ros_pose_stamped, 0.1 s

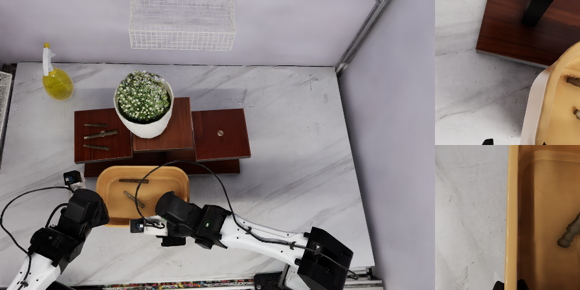R 172 59 110, 16 56 -81, 98 -3 18, 5. L 242 216 121, 59 -8 -80, 14 -97 20, 29. Camera -26 19 1145, 37 -13 -92, -9 -99 10
right_pose: {position: {x: 0.1719, y: 0.0585, z: 0.1102}, orientation: {x: -0.664, y: -0.681, z: -0.272, w: 0.145}}
right_gripper: {position: 0.0052}
left_pose: {position: {x: 0.2421, y: 0.2163, z: 0.1210}, orientation: {x: 0.944, y: 0.100, z: 0.306, w: 0.073}}
left_gripper: {position: 0.0289}

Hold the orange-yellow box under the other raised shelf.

right_pose: {position: {x: 0.1657, y: 0.0636, z: 0.1147}, orientation: {x: -0.653, y: -0.686, z: -0.272, w: 0.170}}
right_gripper: {position: 0.0000}
left_pose: {position: {x: 0.2395, y: 0.2157, z: 0.1216}, orientation: {x: 0.950, y: 0.051, z: 0.304, w: 0.058}}
left_gripper: {position: 0.0296}
